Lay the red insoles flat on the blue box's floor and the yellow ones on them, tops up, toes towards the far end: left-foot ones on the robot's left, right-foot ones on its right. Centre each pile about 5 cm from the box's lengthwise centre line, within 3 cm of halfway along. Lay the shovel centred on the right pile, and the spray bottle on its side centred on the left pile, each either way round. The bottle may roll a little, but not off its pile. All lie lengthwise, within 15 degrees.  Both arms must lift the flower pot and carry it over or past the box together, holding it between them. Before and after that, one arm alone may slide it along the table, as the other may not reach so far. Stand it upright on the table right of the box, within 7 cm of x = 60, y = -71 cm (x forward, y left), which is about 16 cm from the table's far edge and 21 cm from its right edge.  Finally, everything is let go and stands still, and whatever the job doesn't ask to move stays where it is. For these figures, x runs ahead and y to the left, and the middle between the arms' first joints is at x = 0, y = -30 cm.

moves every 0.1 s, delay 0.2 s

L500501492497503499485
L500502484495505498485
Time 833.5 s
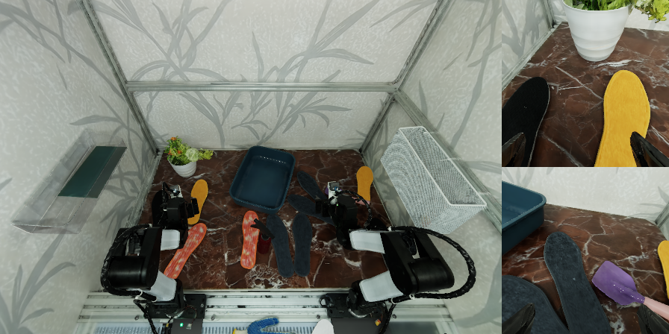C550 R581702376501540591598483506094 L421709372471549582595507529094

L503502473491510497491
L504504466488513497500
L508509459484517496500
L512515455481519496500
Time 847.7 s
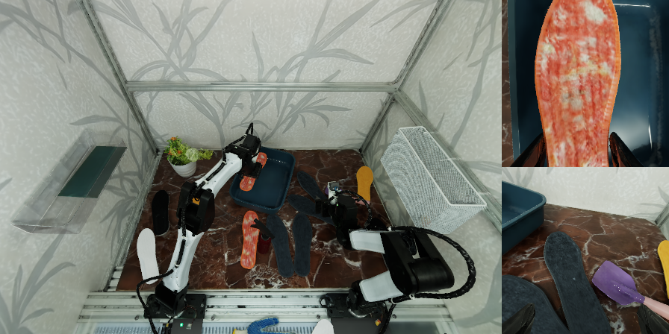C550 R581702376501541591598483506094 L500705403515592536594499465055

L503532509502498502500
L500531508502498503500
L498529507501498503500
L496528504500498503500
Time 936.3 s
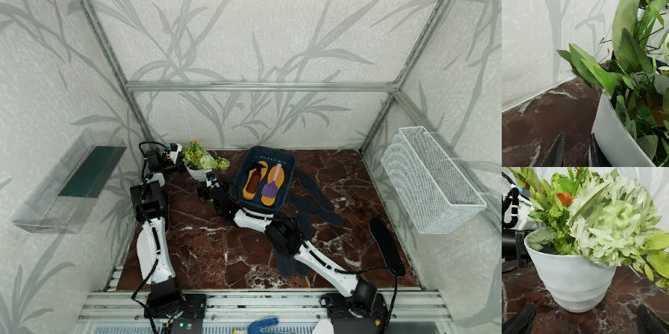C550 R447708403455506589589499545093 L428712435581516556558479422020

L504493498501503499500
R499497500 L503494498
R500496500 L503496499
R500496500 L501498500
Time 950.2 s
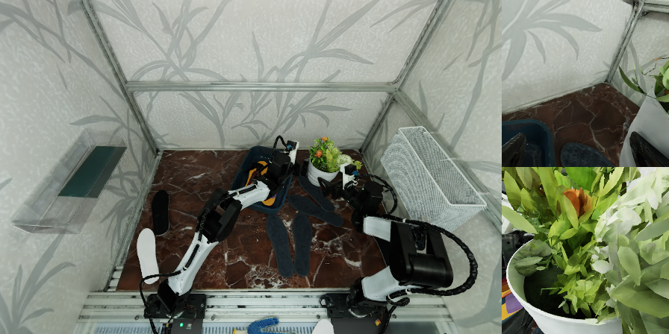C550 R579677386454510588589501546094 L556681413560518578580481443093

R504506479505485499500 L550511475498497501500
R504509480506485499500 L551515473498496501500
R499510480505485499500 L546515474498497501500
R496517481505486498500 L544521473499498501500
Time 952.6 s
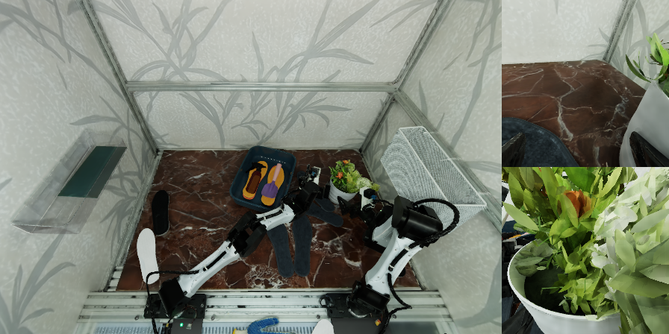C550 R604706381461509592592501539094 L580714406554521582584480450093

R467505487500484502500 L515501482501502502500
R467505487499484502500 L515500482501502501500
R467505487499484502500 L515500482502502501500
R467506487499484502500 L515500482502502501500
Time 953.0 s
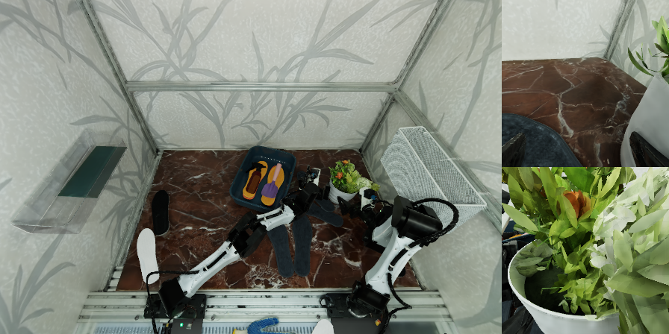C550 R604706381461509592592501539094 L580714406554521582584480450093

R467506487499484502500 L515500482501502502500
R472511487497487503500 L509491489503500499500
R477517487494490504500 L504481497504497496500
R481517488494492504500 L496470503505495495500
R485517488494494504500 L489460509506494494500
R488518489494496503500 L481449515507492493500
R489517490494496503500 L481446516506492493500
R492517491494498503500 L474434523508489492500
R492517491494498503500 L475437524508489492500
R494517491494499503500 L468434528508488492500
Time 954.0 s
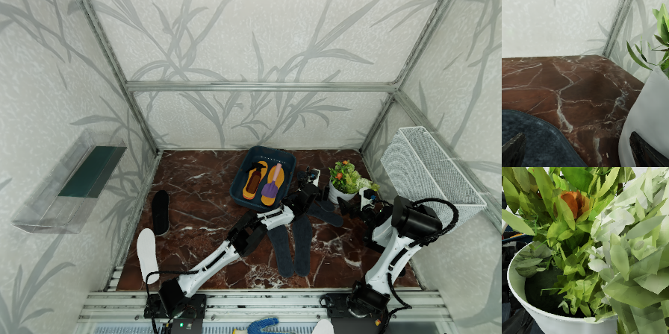C550 R603706381460509591592501540094 L580714405555522581583480449093

R494517491494499503500 L467435525508488493500
R494517491494499503500 L465436521507489494500
R494517491494499503500 L462430517507488496500
R494517492494499503500 L464438519506488496500
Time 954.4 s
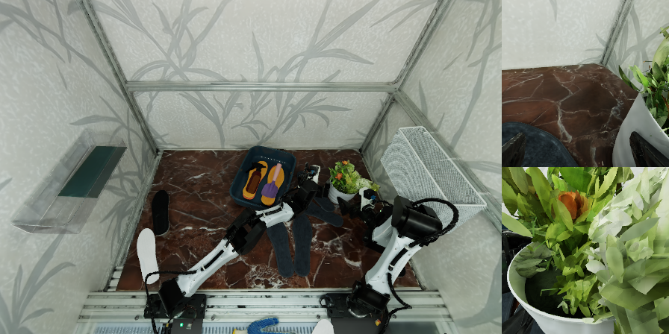C550 R603707381460509591592501540094 L578706405556519581583478448093

R495516492494500503500 L462434517507488497500
R496512493495500502500 L465446518506488497500
R498508500496502502500 L459449512505488499500
R501505507497503501500 L454444508506488500500
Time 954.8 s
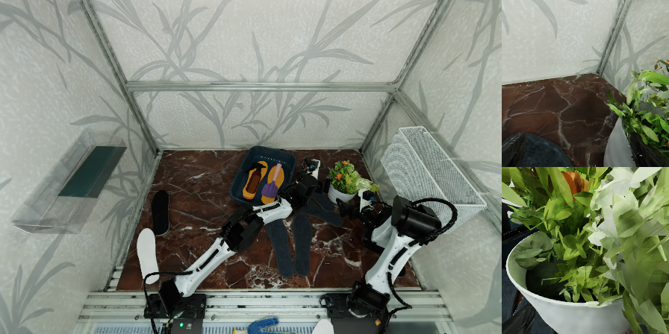C550 R602710379460512591592504540094 L576695403556518581582478447093

R502504510498504501500 L452444507506488500500
R504503518498506501500 L448438505507489500500
R505501517499506501500 L456445511508489498500
R505500521498507501500 L450452508507489500500
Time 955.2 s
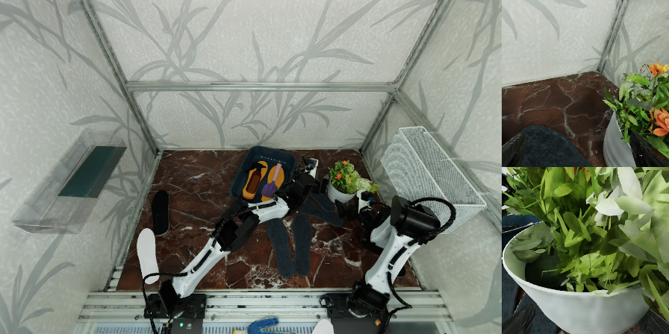C550 R602712381461514591592505538094 L570689399557520580582481446093

R506500522498508502500 L451458507506489501500
R507501526498509501500 L442465502504489504500
R508501528498509501500 L438461500506489504500
R510501528499510501500 L437460501506489503500
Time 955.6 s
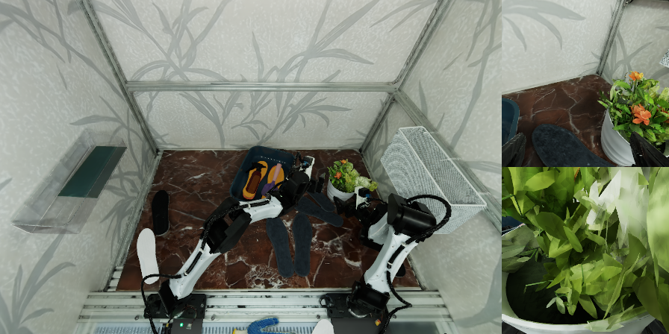C550 R602712386464515592593506535094 L563684394557522579582485445093

R511500528499510501500 L436462502507489503500
R511500528499510501500 L436467502507489503500
R511499527499509501500 L436472501506489504500
R510500528499509500500 L435476501505489504500
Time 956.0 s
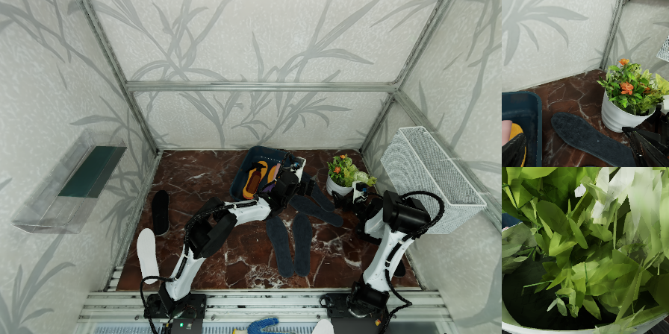C550 R603713393469516594595505530094 L550679388557524579582490444093

R510500528499509500500 L435476501506488503500
R509500527499509500500 L435478501506488503500
R509501526499508501500 L435480501506487503500
R509501525500508501500 L435481501505487503500
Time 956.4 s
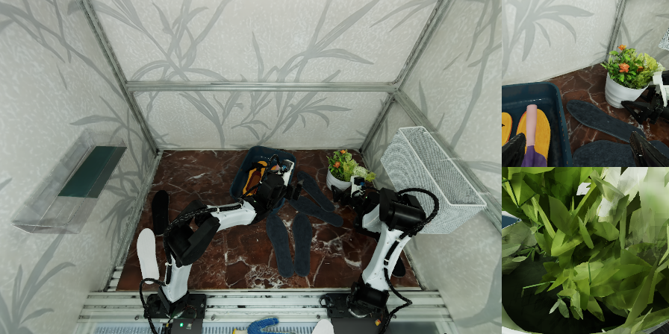C550 R604713401474517595597504526094 L537678382556528578582494444093

R509501525500507501500 L436482502505487503500
R509501524499507501500 L435484501505486503500
R508500525499507501500 L434488500504486504500
R508499524500507501500 L435491499504486504500
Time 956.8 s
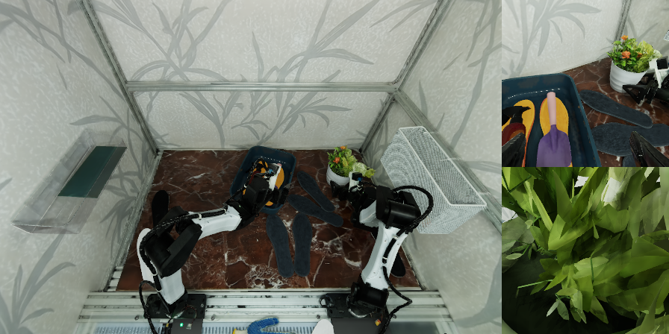C550 R605714407478517596597504522094 L523678378553530579584497445093

R507500524500507501500 L435493499503486504500
R507501523500507501500 L435496498502486504500
R507500523500506501500 L436498498502486505500
R507500522500506501500 L436501496501487505500
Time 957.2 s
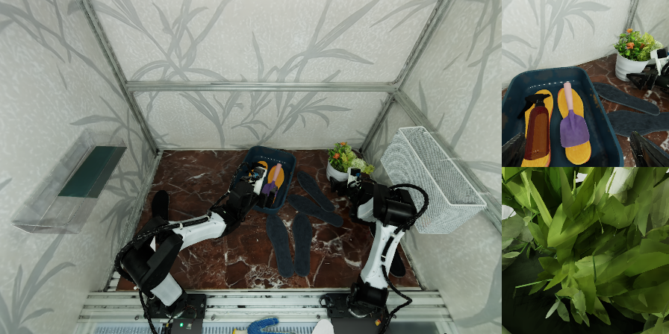C550 R606714413481517597598503519094 L510678374550531581585499448093

R506499521500506501500 L436504494500487505500
R506499518500505501500 L442504494500488505500
R505498516500505501500 L442505494499488505500
R505498514500504501500 L441506493499488504500
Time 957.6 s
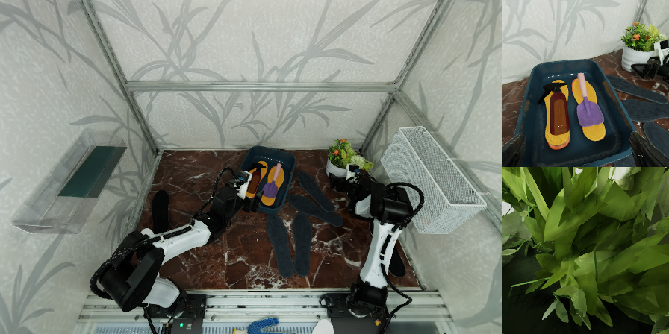C550 R607715419483517597599503516094 L496679370547533582587500451093

R504498513501504501500 L443507494499487504500
R504495509502503501500 L442508493499487504500
R503493504502503501500 L442508493499488504500
R503492503502503501500 L447508495499488504500
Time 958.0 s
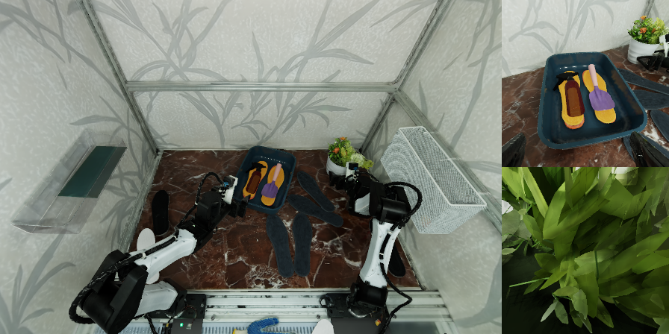C550 R607715421484518597599503515094 L485681365545534583588499453093

R505485490504502500500 L451507496499488504500
R507478476505502499500 L456508495498489504500
R507474475505502499500 L459508497498489504500
R506464474506502497500 L467507499499490504500
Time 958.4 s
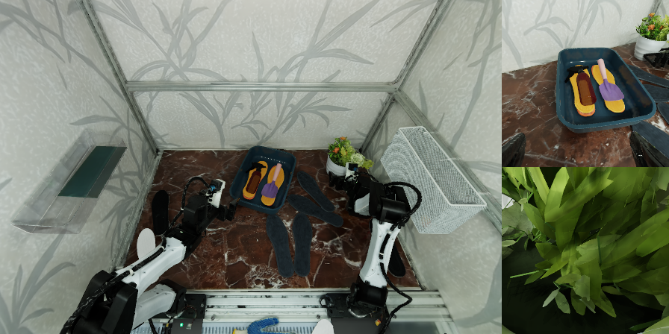C550 R606719417484521597599504515094 L474682363542536583590498455093

R504463474506502497500 L476505501500491504500
R501469476505501497500 L478505502500490504500
R498471479505501496500 L477504504500489504500
R498471483505501496500 L477503504500489504500
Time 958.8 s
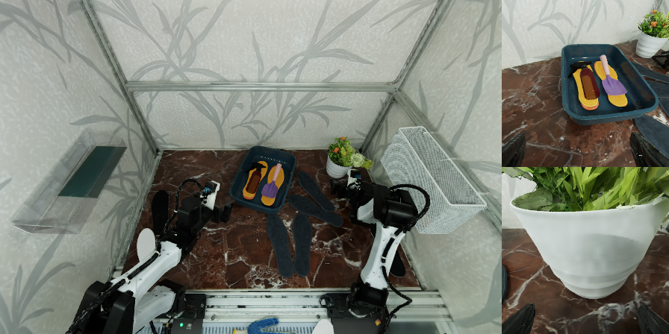C550 R606717406486524596599504514094 L472683361543537583589498455093

R497471483504501497500 L477502504501489504500
R499470490505502497500 L479502504501490504500
R499471494505502497500 L483501504501491503500
R500475495505502497500 L488501504500493502500
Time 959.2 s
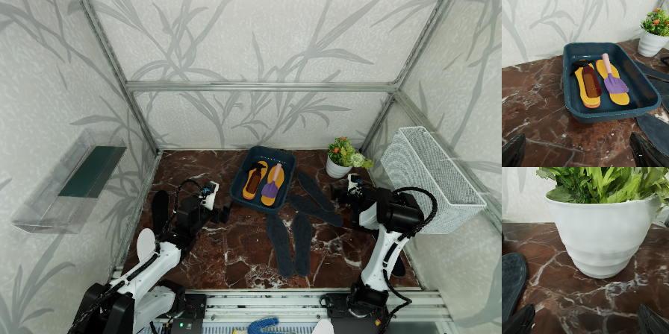C550 R604714400486526596599503514094 L469683361540537584591499458093

R501478495504502497500 L492500503500495501500
R501478495504502497500 L495500502
R500477496504502497500 L498499501
R500477496504502498500
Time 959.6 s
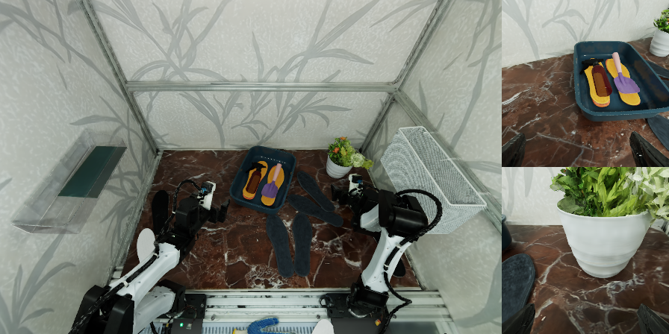C550 R604712397486525596599502514094 L466684362534538586593501463093

R500478497504502498500
R500481499504502498500
R500484501504502498500
R501485502504501498500
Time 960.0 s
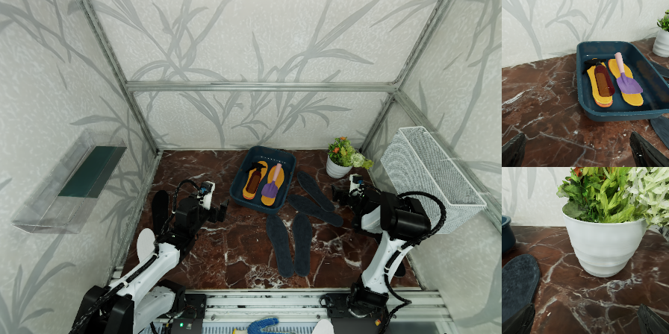C550 R603709395486525596599502514094 L466684362533538586593501464093

R501485503504501498500
R502485503504502498500
R502484503504502498500
R502485502504501499500
R501489502
R501495501
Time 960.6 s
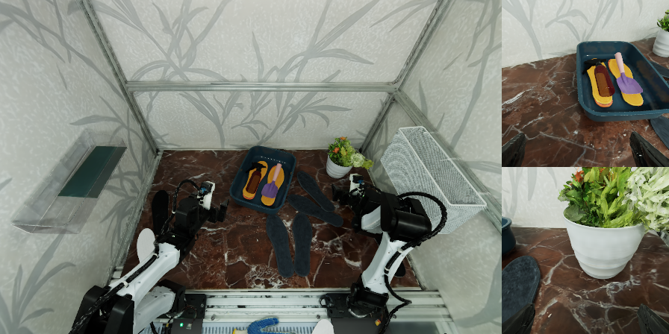C550 R603707396487523596599500513094 L466684362533538586593501464093

hold
hold
hold
hold
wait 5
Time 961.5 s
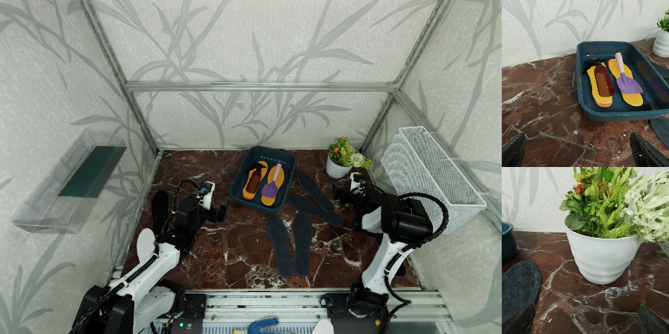C550 R603706396487522597599500513094 L466684362533538586593501464093

hold
hold
hold
hold
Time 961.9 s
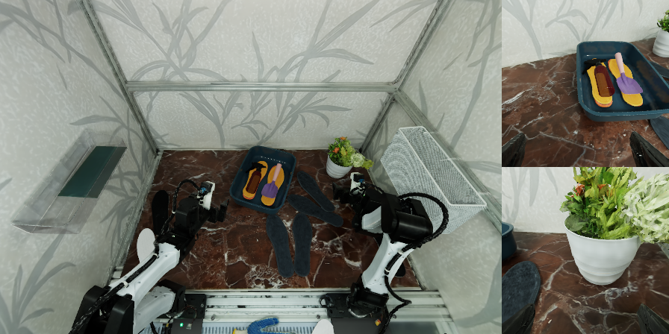C550 R603705396487522597599500513094 L466684362533538586593501464093

done
